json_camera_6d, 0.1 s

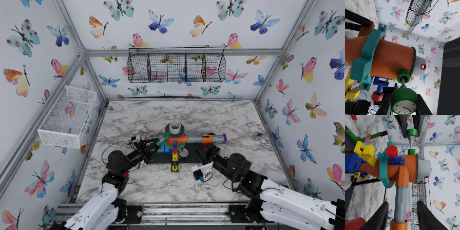R 113 148 708, -72 -45 53, -6 -72 -69, 46. L -69 125 717, 80 -51 32, -24 -76 -61, 32. Camera 881, 0 -63 -77
{"right": {"position": [0.113, 0.148, 0.708], "rotation": [-0.691, 0.531, -0.490, -0.063, -0.720, -0.691], "gripper": 0.046}, "left": {"position": [-0.069, 0.125, 0.717], "rotation": [-0.548, -0.416, 0.726, -0.236, -0.756, -0.611], "gripper": 0.032}}

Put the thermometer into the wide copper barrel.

{"right": {"position": [0.112, 0.148, 0.708], "rotation": [-0.691, 0.532, -0.489, -0.065, -0.720, -0.691], "gripper": 0.046}, "left": {"position": [-0.064, 0.119, 0.717], "rotation": [-0.557, -0.417, 0.719, -0.238, -0.749, -0.618], "gripper": 0.020}}
